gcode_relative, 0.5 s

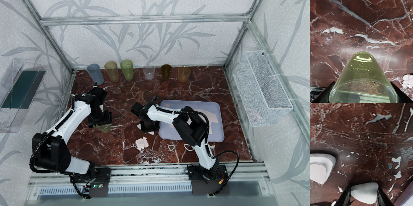R 242 -8 14, -2 -1 -100, 15 -99 1, 37. L 241 243 122, -1 0 -100, 22 -98 0, 72. Camera -132 -36 963, 51 0 -86, -2 -100 -1

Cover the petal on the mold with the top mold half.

T1 G91 G1 X14.1 Y23.8 Z38.0 A0.2 B-0.1 C0.0 S23.9
T2 G91 G1 X0.0 Y0.0 Z0.0 A0.0 B0.0 C0.0 S51.9
